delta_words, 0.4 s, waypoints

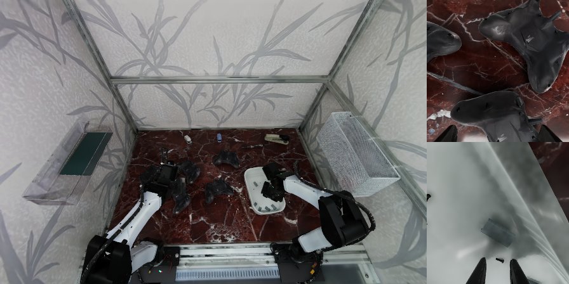R 293 889 342, 3 99 12, 90 2 -44, 21. L -191 808 370, -2 85 52, 100 -1 5, 76. Camera 912, 0 79 62, 100 0 0

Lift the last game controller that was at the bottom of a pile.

R up 1 tipaway 0 open 1 L right 162 down 9 near 35 tipnear 2 cw 13 tipleft 1 open 1
